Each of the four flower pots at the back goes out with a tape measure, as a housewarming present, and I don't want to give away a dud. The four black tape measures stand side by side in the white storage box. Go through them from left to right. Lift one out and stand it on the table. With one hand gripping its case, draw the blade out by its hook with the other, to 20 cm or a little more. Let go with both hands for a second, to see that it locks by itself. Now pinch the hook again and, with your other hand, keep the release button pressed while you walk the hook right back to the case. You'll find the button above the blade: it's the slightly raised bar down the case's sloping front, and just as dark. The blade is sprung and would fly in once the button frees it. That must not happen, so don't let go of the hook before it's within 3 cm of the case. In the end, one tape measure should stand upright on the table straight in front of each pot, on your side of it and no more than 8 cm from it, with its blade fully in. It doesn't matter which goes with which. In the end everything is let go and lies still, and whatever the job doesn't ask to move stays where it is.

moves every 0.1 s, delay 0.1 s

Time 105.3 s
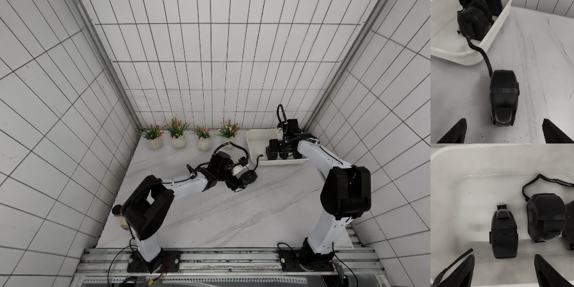C550 R584671388500586552600500501068 L535673349575559530538500407080

R499545514494494500500 L527544511498497502500
R500529515498496501500 L522545512497496502500
R501513516502497501500 L521537513498496502500
R502500514504497501500 L515526514499497501500
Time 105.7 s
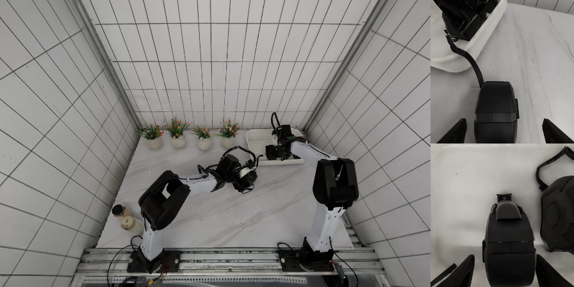C550 R583685389499590544600499504068 L544683350575560529537498407080

R501496512504498501500 L509519512500497501500
R501497509503498501500 L502517508499497501500
R501498507502498501500 L499519505498497502500
R501498507 L498521504498497503500
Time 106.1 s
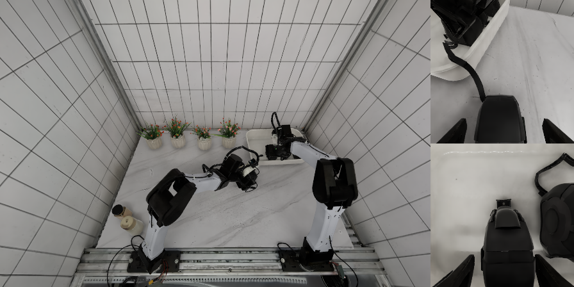C550 R583685391499589546600499504068 L547683353576558530538499407080

R501499506 L497521503497497503500
R501499505 L497521503497498503500
R500499504 L497521502497498503500
R499499503500499501462 L497519502498498503460
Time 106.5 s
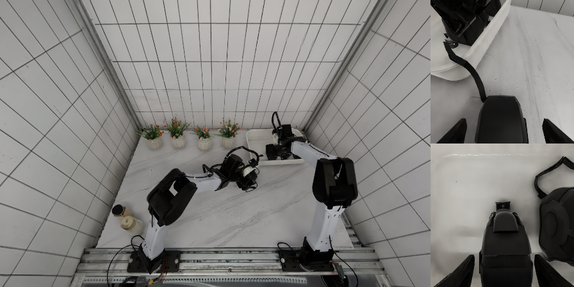C550 R584685392498588547600500505068 L547685353575559530538499408080

R499499502500499501462 L497512501499498502460
R499500501500500500481 L498504501500499501470
R499500500500500500488 L499502499499500500486
R499500500500500500488 L499502499500500500486
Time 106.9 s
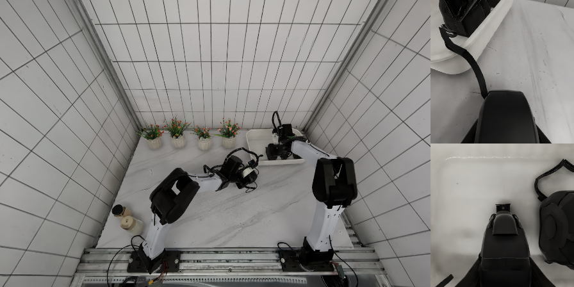C550 R584684392497588547600500506043 L546688354573560531540498408045

R499500500500500500488 L499502499500500500486
R499491501 L499482499
R499483503 L499461499
R500468504 L492452510500494501490
R500454504503500500490 L485444521500487500490
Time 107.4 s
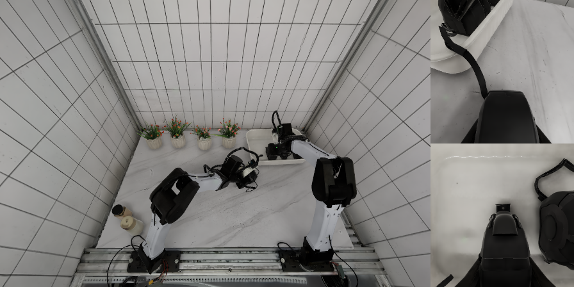C550 R584684392497590544600500506043 L546687354571564530541497409045

R500437506507500500490 L476442540503477497490
R500426508510500501490 L471441555506469495490
R500418507511500501490 L465439569509463493490
R499412506512500501490 L462437576511459493490
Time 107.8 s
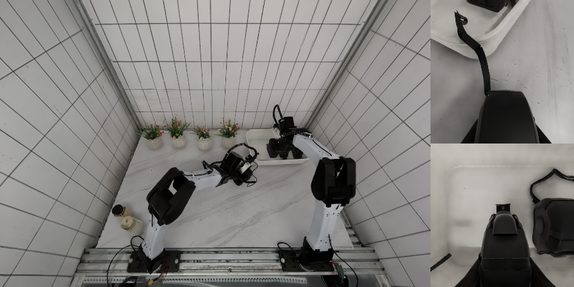C550 R584672394497590544600500506043 L537686362558570541561496421045

R500428503511500500490 L462439576512460493490
R501447499509500500490 L465444573512463493490
R501465496507500500490 L470463564510474493490
R501469495507500500490 L472485557508483494490
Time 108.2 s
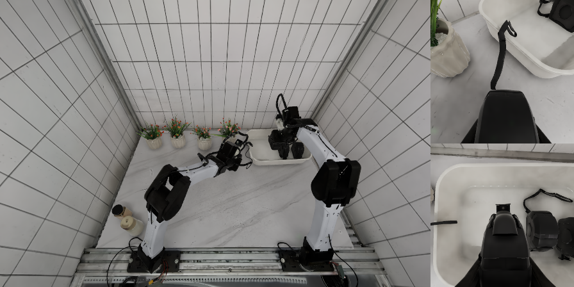C550 R583663395497589546600500506043 L527677381541566563584500446045

R501467500509500500490 L480490539506490495490
R501466502510501500490 L491481527508494495490
R501467502510501500490 L502465519510497494490
R501471502508501500490 L508454517512499492490
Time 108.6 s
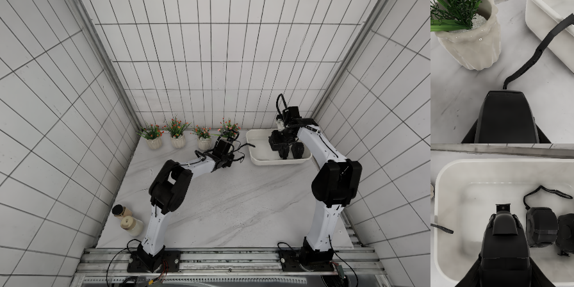C550 R583659394497588548600500506043 L518687387533571563589500453045

R501481503506501500490 L509454516512499492490
R501493504503501500490 L509454516512499493490
R500501504 L508455516512499493490
R500503504 L507459514511499493490
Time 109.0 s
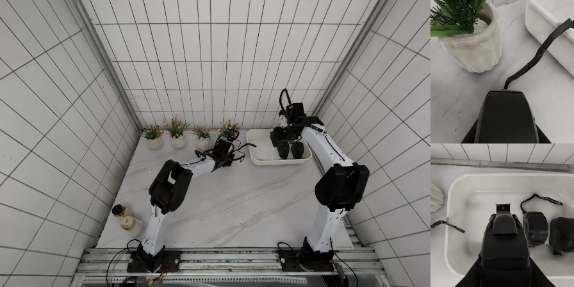C550 R583654394496585552600500506043 L519684389534568565589500454045

R500503503 L505467509508500495490
R500503503 L502477504505500497490
R500503503 L500485502503500498490
R500503502 L499494500
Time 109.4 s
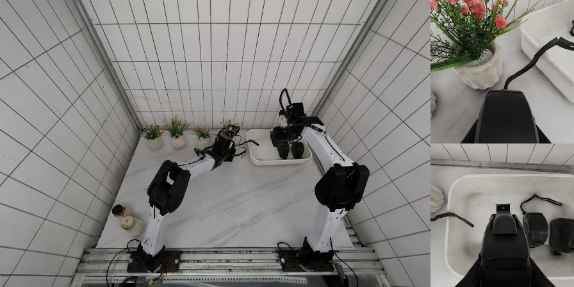C550 R583653394496585552600500506044 L521675391537561570589499454045

R500503502 L499501499
R500503502 L499505499
R500503502 L498506498
R500503502 L498506498
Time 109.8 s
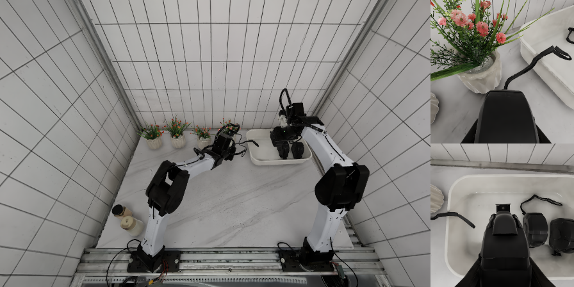C550 R583653394496585553600500506044 L521674392537560571589499454045

R500503501 L499506498
R500503501 L499506498
L499506498
L499506498
